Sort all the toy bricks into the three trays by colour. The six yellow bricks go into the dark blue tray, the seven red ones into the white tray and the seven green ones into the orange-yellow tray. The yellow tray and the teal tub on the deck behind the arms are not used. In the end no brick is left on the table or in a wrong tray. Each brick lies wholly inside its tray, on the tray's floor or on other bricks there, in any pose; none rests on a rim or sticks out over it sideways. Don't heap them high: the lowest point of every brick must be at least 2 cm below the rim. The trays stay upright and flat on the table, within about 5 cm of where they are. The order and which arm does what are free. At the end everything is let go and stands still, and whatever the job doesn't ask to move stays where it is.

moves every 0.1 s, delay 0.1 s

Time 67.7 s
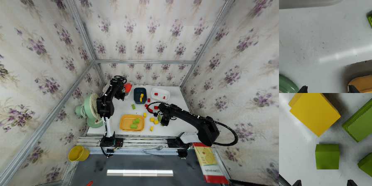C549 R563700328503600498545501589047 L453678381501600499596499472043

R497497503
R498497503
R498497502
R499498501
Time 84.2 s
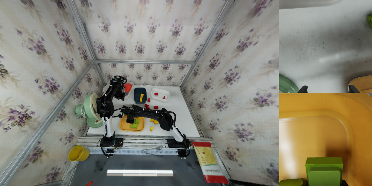C549 R477706335479597510508491599031 L453678381501600499596499472043

R490515497501497503514
R492510497501498503513
R492480497501498505512
R494454497502498506500
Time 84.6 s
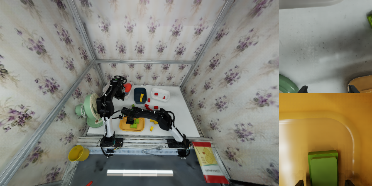C549 R476709335478597511507491599042 L453678381501600499596499472043

R504436499501498508500
R512421503500498510500
R523426506499498511508
R531441511498498511508
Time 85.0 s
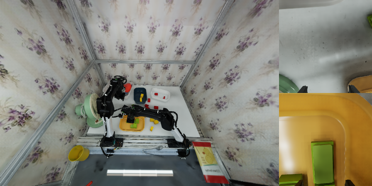C549 R479694336474596512506489599046 L453678381501600499596499472043

R538466512497498509508
R539485510496497507500
R534493509497495509507
R529491510498495512505
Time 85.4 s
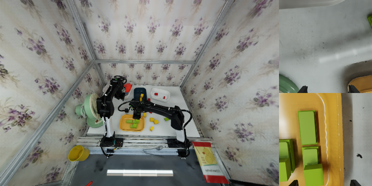C549 R495691341472596509508493599056 L453678381501600499596499472043

R526487512499495514500
R524484513500495515500
R524485514500494515500
R525489513500494514500
